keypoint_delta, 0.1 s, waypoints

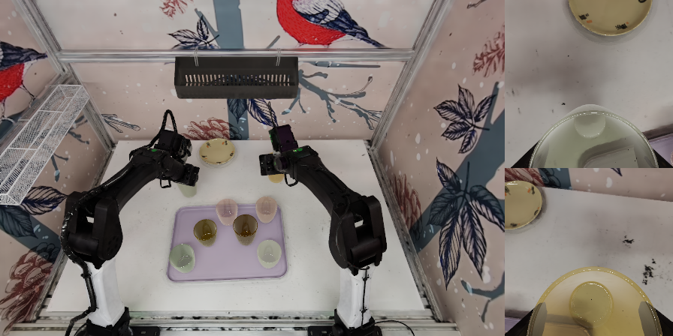R 83 720 611, -9 78 61, 99 0 15, 83. L -238 770 596, 11 89 44, 97 0 -24, 77. Camera 881, 0 77 64, 100 0 0

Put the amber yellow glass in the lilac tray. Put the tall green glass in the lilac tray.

R467458443541498510466498495 L503462475469498513532498498
